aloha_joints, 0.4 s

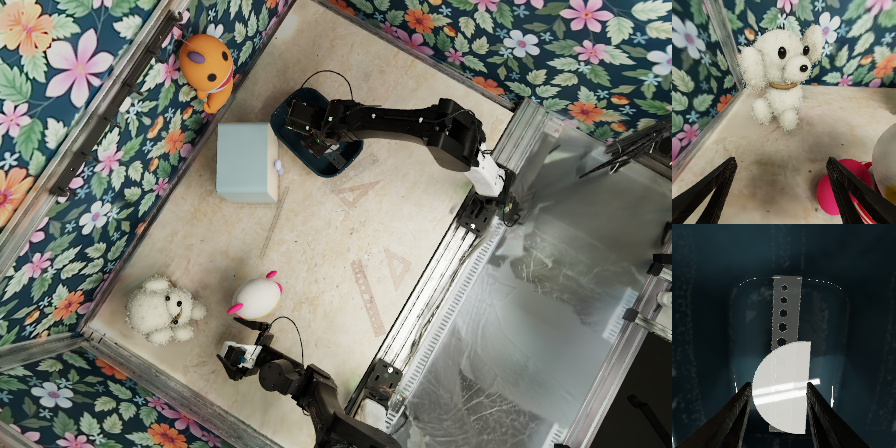R joints 15 126 98 -48 7 26, 471 -206 47, 27 -5 -96, -21 -98 -1, 55. L joints 3 93 18 59 -4 0, 385 342 101, 95 13 -29, 12 -99 -3, 92. Camera 255 56 1088, 5 -9 -99, -86 -51 0
[0.054, 1.625, 0.310, 1.024, -0.064, 0.002, 1.00, 0.257, 2.201, 1.714, -0.829, 0.115, 0.452, 0.60]

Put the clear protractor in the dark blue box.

[0.054, 1.625, 0.310, 1.024, -0.064, 0.002, 1.00, 0.251, 2.229, 1.683, -0.765, 0.142, 0.457, 0.55]
